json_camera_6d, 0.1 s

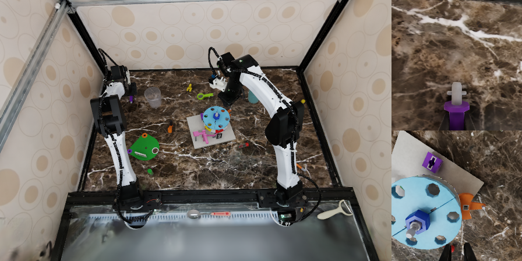R 138 -121 918, -8 40 91, 69 -64 34, 15. L -361 -223 1153, -3 -12 99, 99 -10 2, 13. Camera 923, -2 -47 -88
{"right": {"position": [0.138, -0.121, 0.918], "rotation": [-0.717, -0.660, 0.224, 0.692, -0.635, 0.342], "gripper": 0.015}, "left": {"position": [-0.361, -0.223, 1.153], "rotation": [-0.101, -0.988, -0.119, 0.994, -0.104, 0.022], "gripper": 0.013}}

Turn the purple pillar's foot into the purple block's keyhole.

{"right": {"position": [0.136, -0.129, 0.904], "rotation": [-0.724, -0.667, 0.178, 0.681, -0.648, 0.342], "gripper": 0.015}, "left": {"position": [-0.362, -0.228, 1.142], "rotation": [-0.101, -0.988, -0.116, 0.994, -0.104, 0.023], "gripper": 0.000}}
